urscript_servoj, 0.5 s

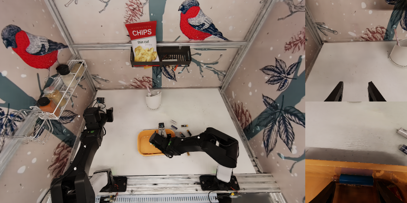R joints 64 108 52 -3 36 45, 269 5 25, 70 10 -70, 13 -99 -2, 63. L joints 9 63 37 3 12 4, 366 323 213, 92 -6 -39, -6 -100 1, 37. Camera -109 55 858, 63 0 -77, -1 -100 -1
servoj([1.1085, 1.8846, 0.9029, -0.0539, 0.6280, 0.7899]) # right
rq_move(69) # right
servoj([0.1526, 1.0965, 0.6408, 0.0561, 0.2031, 0.0611]) # left
rq_move(146) # left

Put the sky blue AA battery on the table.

servoj([1.1313, 1.8251, 0.9063, -0.1306, 0.6386, 0.8127]) # right
rq_move(133) # right
